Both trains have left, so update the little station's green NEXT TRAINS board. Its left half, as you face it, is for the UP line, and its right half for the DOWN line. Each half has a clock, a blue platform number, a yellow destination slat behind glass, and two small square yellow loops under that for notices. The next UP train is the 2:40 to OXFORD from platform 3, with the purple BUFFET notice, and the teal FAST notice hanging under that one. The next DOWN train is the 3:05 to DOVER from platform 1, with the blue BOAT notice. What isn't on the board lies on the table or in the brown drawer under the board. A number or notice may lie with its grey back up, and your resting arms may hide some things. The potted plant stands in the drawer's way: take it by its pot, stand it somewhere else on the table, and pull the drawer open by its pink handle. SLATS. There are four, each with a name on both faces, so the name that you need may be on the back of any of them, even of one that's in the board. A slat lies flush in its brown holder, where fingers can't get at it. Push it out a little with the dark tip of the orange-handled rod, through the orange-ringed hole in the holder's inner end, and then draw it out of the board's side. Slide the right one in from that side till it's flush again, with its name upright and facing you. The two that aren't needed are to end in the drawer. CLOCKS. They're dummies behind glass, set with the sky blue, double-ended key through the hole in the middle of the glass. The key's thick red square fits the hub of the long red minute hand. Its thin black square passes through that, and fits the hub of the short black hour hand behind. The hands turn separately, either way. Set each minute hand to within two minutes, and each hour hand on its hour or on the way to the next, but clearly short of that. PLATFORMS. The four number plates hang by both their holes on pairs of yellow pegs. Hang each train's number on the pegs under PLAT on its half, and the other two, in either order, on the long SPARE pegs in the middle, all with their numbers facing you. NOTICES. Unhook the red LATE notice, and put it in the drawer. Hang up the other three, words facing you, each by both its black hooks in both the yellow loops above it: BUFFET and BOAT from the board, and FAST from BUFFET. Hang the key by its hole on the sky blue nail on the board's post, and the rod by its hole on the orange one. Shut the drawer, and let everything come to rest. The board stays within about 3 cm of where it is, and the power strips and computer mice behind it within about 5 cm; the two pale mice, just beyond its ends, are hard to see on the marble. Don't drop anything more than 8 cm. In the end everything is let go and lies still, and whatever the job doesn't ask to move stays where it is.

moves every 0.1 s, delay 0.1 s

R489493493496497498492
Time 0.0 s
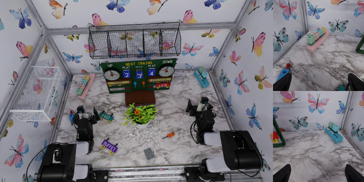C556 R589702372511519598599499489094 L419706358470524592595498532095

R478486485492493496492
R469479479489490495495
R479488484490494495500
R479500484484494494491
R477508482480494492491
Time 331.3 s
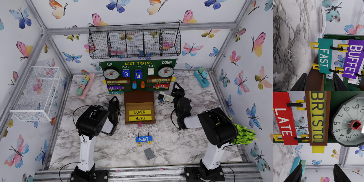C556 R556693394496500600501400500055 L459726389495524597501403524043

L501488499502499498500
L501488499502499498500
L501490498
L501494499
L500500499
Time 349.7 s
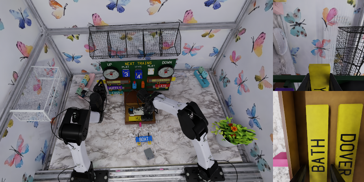C556 R507732355477597499498500600036 L439694403495501600499400501029

R500499500500499500487
R500499500500499500489
R500499500500499500489
R500499500500500500489
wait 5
R499490501 L494500500
R499480501 L488500500
R500466499498502502490 L479500500
R501455497496504505490 L469500500
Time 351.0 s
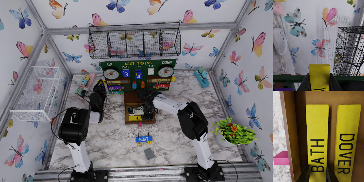C556 R507730356477597499498500600029 L439694403495501600499400501029

R502458491490509509490 L463500500
R502462486486513513490 L462500499
R503467485483516516490 L464500499
R502470484482517517490 L464501499
R501471481480517517490 L466501495
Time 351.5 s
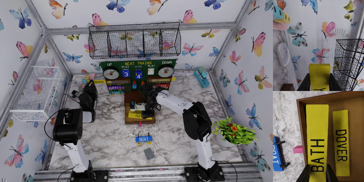C556 R507721354468594491508513599029 L423694403493501600499400501029

R499471480480516518490 L469501492500502500490
R497470482482515517490 L481501478
R497470485483513516490 L492501466500503500490
R496470488485512515490 L499498459501503500490
R498468488484513516490 L501493473503503501490
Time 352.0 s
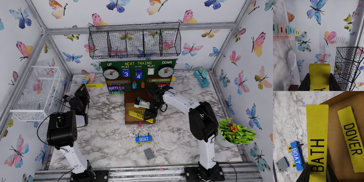C556 R508716349452585478523536590029 L413696394492504600499400504029

R500466486482514517490 L500492488504502501490
R500462487481514518490 L500495499503502501490
R499459489481515519490
R499457490480514519490
R499457489479514520490
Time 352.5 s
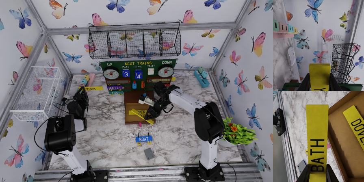C556 R510708345436571471531559575029 L413694389494501600499400501029

R500455491479513520490 L498502500
R502455490479513520490 L499503500
R503453492479512520490 L499504500
R504452493479512521490 L500505500
R505453494480511521490 L500505500
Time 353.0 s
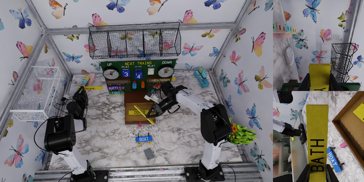C556 R512698343420550467530581551029 L413693389494499600500400499029

R505457495482509519490 L500505500
R505460496485507517490 L500505500
R502468497491505513490 L500505500
R503471497493504512490 L500504500
R504473497494503511490 L500502500
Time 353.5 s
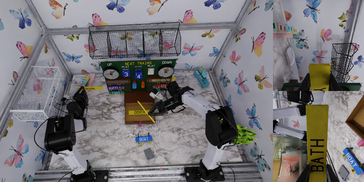C556 R514689342411532468523593529029 L413693389494500600500400500029

R505473499495503511490
R505474499495503511490
R505474497495503511490
R505474497495503510490
R505476498497502509490
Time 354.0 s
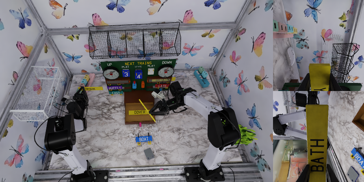C556 R515686342408524470518596520029 L413694389494500600499400500029

R504479499499501508490
R503482499500501507490
R502484498501500506490
R502485498502500506490
R502485498502500505490
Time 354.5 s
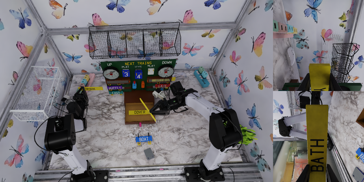C556 R515683342406519471515598515029 L413694389494500600500400500029

R502487498502500504490
R502491498502500503490
R501497499
hold
R500502500
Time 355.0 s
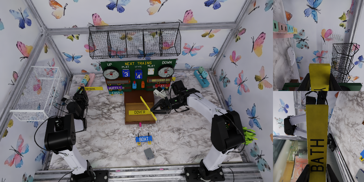C556 R516679342406515471510598518029 L413694389494500600500400500029

R500502501
hold
hold
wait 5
R508501509507502500490 L510499501500506506490
R515501518514505500490 L521499503500512511490
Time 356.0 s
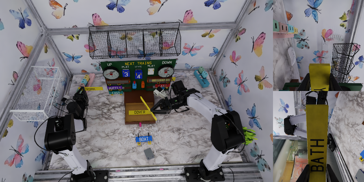C556 R516679342405515471510598519029 L413694389495501600500400501029

R522501526521506500490 L528500503500517516490
R524501529524507499490 L533499503500520519490
R524502529526506498490 L534498502501521520490
R524505527526505497490 L535496502502522521490
R525506526526505495490 L535495501503522521490
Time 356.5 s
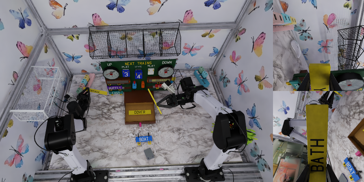C556 R525677351403517484509590542029 L421696389512505599518402503029

R527507526526505495490 L536494501503523521490
R529507524526505494490 L537493500503523521490
R530506525526505493490 L536492499503523521490
R530506524525505492490 L536492497504523522490
R531506523525504491490 L535493496504523521490
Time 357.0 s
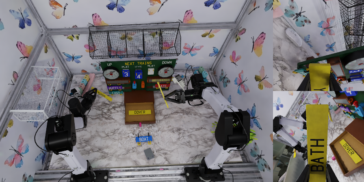C556 R537677361403522500516571569029 L432698390535512593541409497029

R532507522524504490490 L535495495503523521490
R533507521524504489490 L534496494503523521490
R522508514516502491490 L534496493503523521490
R511507508509501494490 L534497492503522521490
R502507504503500496490 L534499491502522520490
